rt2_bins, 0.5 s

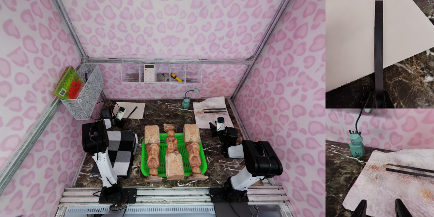R 403 -293 110, 96 18 -22, 20 -98 7, 37. L 497 353 14, 61 -34 -72, -45 -89 4, 9. Camera -119 52 889, 65 0 -76, -1 -100 -1

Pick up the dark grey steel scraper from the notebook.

0 151 162 121 124 146 195 155 116 86 130 127 127 76 255
